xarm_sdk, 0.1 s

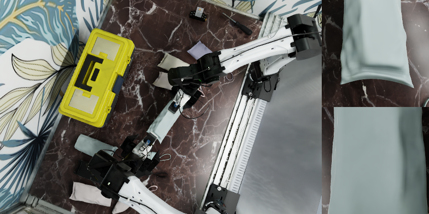R 286 -53 95, 14 54 -83, 96 -27 -2, 52. L 344 141 135, -19 -58 -79, -96 29 2, 93. Camera 312 72 909, 4 -11 -99, -94 -35 0
right.set_servo_cartesian([285.8, -53.2, 94.6, -178.8, -33.5, 73.7])
right.set_gripper_position(472)
left.set_servo_cartesian([343.7, 140.9, 134.6, 178.6, -37.4, -105.8])
left.set_gripper_position(843)

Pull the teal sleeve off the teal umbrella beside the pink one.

right.set_gripper_position(105)
left.set_servo_cartesian([341.0, 101.2, 125.1, 179.1, -37.5, -105.1])
left.set_gripper_position(850)
